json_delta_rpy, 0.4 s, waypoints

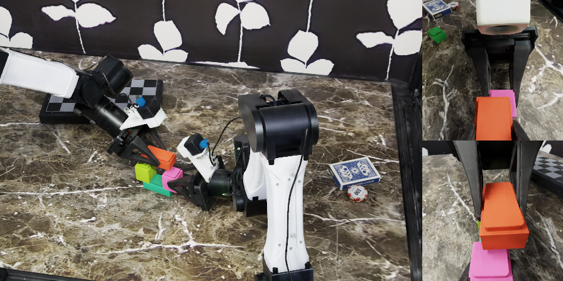R 281 -62 42, 24 93 -27, 97 -25 -1, 31. L 302 -18 84, -20 -82 -54, -97 26 -3, 31. Camera -565 -276 937, 73 12 -67, 16 -99 0

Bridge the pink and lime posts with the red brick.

{"right": {"position": {"x": -0.2, "y": 0.3, "z": 0.0}, "rotation": {"roll": 0.0, "pitch": 0.0, "yaw": 0.1}, "grip": 0.00}, "left": {"position": {"x": -7.7, "y": 1.6, "z": -2.2}, "rotation": {"roll": -0.8, "pitch": 1.8, "yaw": -0.4}, "grip": 0.00}}
